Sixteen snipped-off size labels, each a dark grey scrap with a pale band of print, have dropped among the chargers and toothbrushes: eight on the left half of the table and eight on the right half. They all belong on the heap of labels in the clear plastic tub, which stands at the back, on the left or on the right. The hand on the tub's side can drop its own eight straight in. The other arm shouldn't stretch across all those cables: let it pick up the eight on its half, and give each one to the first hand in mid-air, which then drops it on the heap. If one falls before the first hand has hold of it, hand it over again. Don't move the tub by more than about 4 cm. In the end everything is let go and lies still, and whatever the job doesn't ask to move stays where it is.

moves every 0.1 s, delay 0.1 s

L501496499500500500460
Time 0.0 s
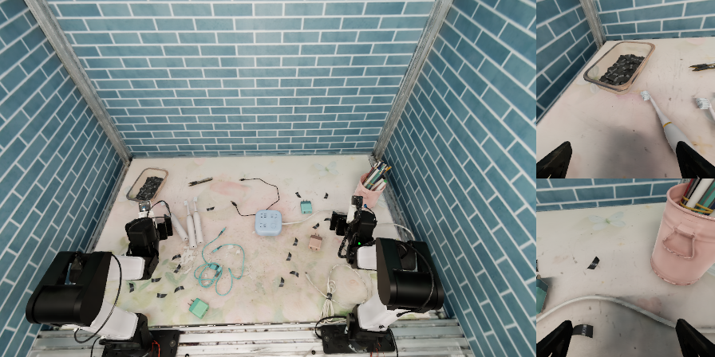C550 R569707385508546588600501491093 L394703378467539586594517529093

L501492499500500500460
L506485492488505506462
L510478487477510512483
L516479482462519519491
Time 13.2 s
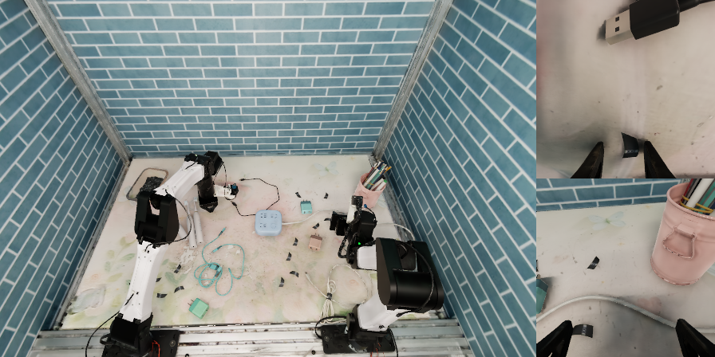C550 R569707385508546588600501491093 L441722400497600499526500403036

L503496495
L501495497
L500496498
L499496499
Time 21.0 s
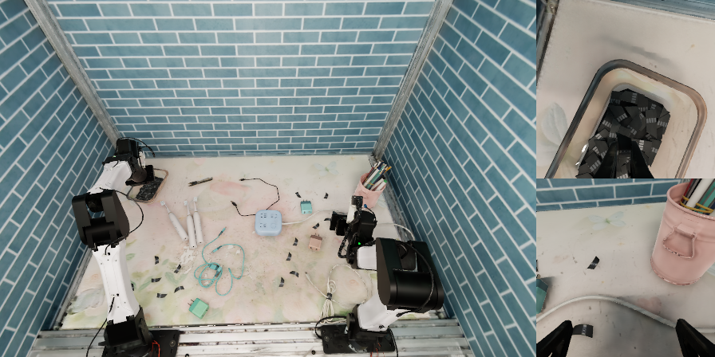C550 R569707385508546588600501491093 L375710427489588546597501522013

L500502499
L500502499
hold
L500497499500500499524
L500493499500501499524
L503477492499500499520
L507461485
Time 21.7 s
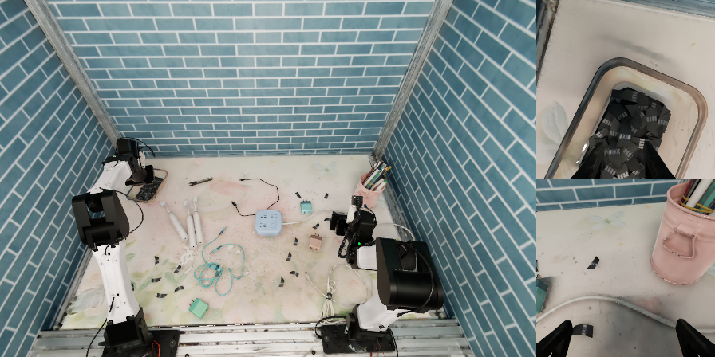C550 R569707385508546588600501491093 L375710426489589545597501522036

L515458462493499497500
L520464441488498496500
L527486421481497494500
L531509411475496492500
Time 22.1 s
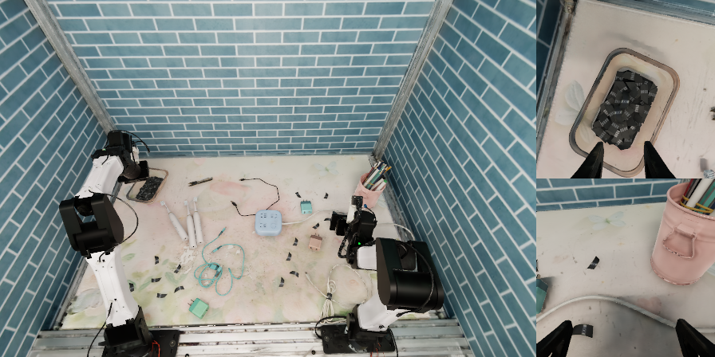C550 R569707385508546588600501491093 L379693412490591541597500524036

L533523409472496492500
L532527410473496492500
L531526411475496493500
L530524412478495494500
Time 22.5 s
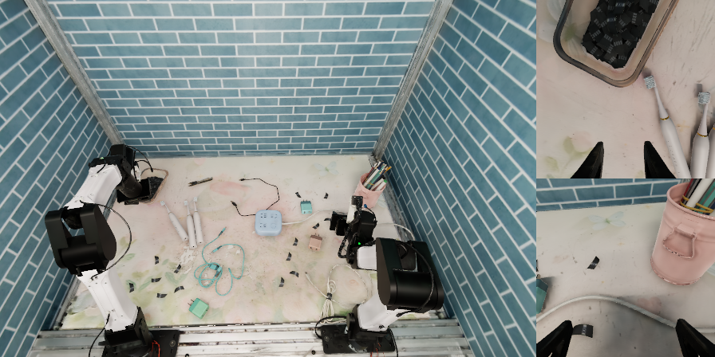C550 R569707385508546588600501491093 L388698388495598520596499528036

L529526416481496495500
L529530418484496496500
L526535428489497497500
L522537440494498498500
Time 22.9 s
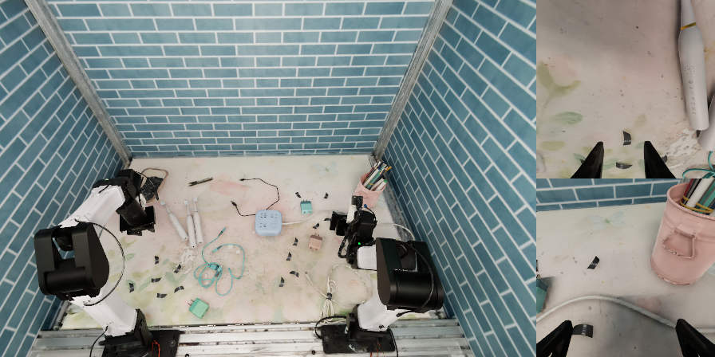C550 R569707385508546588600501491093 L398706357499600500595501531036

L515537464498499498500
L510537482
L506531497
L505527501
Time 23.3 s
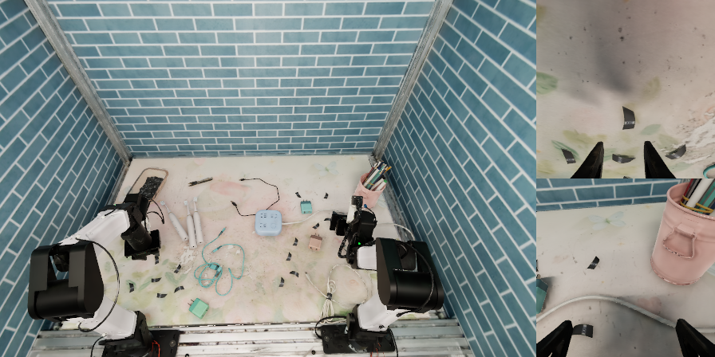C550 R569707385508546588600501491093 L401714347499600499595501532036

L504521501
L504519498497500499500
L504517494495500499500
L505515493494500498500
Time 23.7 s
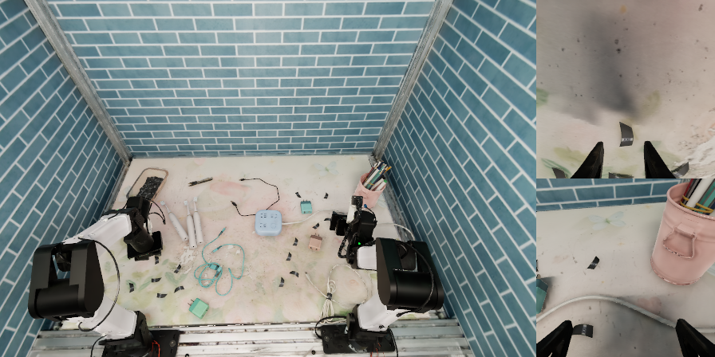C550 R569707385508546588600501491093 L401717349499600504595500532036

L505514492493500498500
L505514491493500498500
L505513490493501498500
L504510492495501499500
